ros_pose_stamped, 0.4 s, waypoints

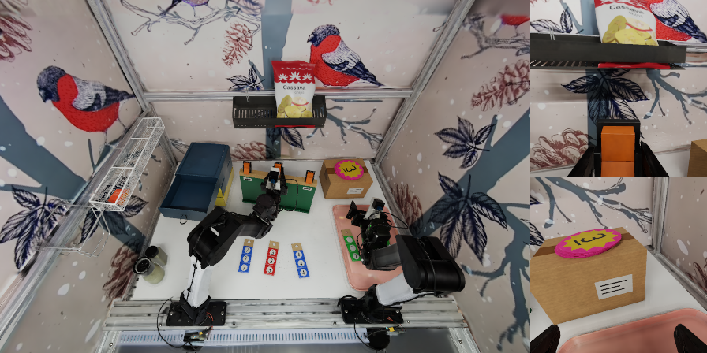R 362 -353 127, 97 -20 -15, -22 -97 -9, 96. L 455 10 257, 94 -20 26, -21 -98 1, 34. Camera -116 61 899, 64 0 -77, -1 -100 -1
right_pose: {position: {x: 0.3616, y: -0.3525, z: 0.1269}, orientation: {x: 0.750, y: -0.115, z: 0.650, w: 0.036}}
right_gripper: {position: 0.0956}
left_pose: {position: {x: 0.4546, y: 0.0098, z: 0.2567}, orientation: {x: 0.603, y: -0.061, z: 0.791, w: 0.086}}
left_gripper: {position: 0.0338}

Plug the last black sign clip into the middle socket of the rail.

right_pose: {position: {x: 0.3616, y: -0.3525, z: 0.1271}, orientation: {x: 0.750, y: -0.115, z: 0.651, w: 0.036}}
left_pose: {position: {x: 0.4535, y: 0.0100, z: 0.2532}, orientation: {x: 0.606, y: -0.063, z: 0.789, w: 0.085}}
left_gripper: {position: 0.0231}
